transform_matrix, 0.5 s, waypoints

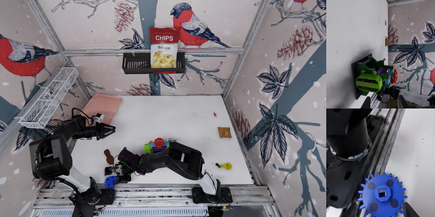R 82 212 52, -24 78 -58, 95 30 0, 48. L 309 232 179, 28 -92 -29, -2 -31 95, 31. Camera -127 -58 881, 64 0 -77, -1 -100 -1
right matrix: -0.172 0.954 -0.245 0.082 0.554 0.299 0.777 0.212 0.815 -0.002 -0.580 0.052; gripper: 0.048
left matrix: 0.961 -0.023 0.275 0.309 0.255 -0.305 -0.917 0.232 0.105 0.952 -0.288 0.179; gripper: 0.031

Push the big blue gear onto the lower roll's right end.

right matrix: -0.234 0.910 -0.342 0.081 0.537 0.414 0.735 0.229 0.811 -0.011 -0.585 0.038
left matrix: 0.961 -0.023 0.275 0.308 0.255 -0.305 -0.917 0.232 0.105 0.952 -0.288 0.179; gripper: 0.030
